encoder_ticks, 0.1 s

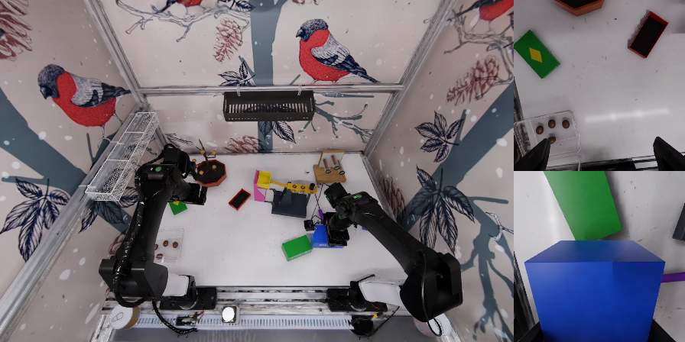R joints 19 75 58 -72 -5 -71, 197 -220 125, 1 10 -99, 100 -1 1, 70. L joints -1 82 89 -82 2 5, 286 292 247, 28 -3 -96, -10 -99 0, 90. Camera -121 34 899, 64 2 -77, 1 -100 -2
2264,2900,2713,1232,1989,1245,70,2032,2978,3066,1120,2073,2102,90

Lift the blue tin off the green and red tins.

2023,2857,2644,1260,1989,1136,59,2032,2978,3066,1120,2073,2102,90
